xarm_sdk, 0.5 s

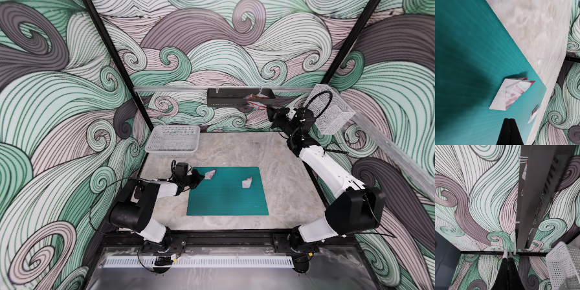R 504 -190 413, 92 40 4, 3 2 -100, 1. L 325 145 43, 48 -62 -62, 39 -48 78, 0. Camera -58 59 800, 65 0 -76, 0 -100 0
right.set_servo_cartesian([503.7, -190.1, 413.3, -88.0, 0.3, -66.7])
right.set_gripper_position(6)
left.set_servo_cartesian([325.4, 145.1, 43.1, 128.5, 0.7, 38.3])
left.set_gripper_position(0)

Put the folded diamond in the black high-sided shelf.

right.set_servo_cartesian([523.2, -201.0, 426.0, -91.3, 0.4, -71.9])
right.set_gripper_position(0)
left.set_servo_cartesian([328.7, 145.2, 39.6, 129.0, 0.9, 39.6])
